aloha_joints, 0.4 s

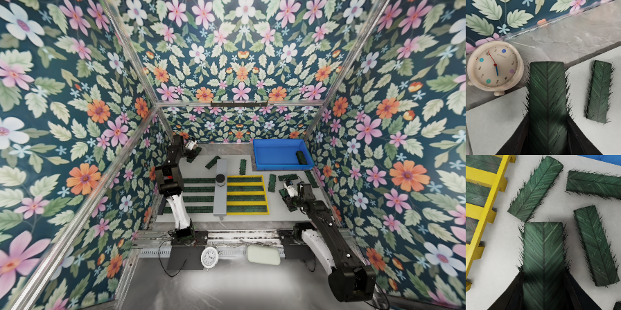R joints 3 40 27 -45 -8 -11, 195 -275 83, 49 14 -86, 28 -96 0, 38. L joints 11 120 100 -37 22 27, 530 351 118, 54 -25 -80, -40 -92 2, 38. Camera -119 63 898, 63 0 -77, -1 -100 0
[0.198, 2.088, 1.742, -0.641, 0.384, 0.480, 0.41, 0.052, 0.690, 0.477, -0.787, -0.147, -0.194, 0.42]

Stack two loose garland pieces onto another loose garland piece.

[0.158, 2.078, 1.686, -0.584, 0.385, 0.480, 0.26, -0.259, 0.959, 0.527, -0.649, -0.347, -0.557, 0.26]
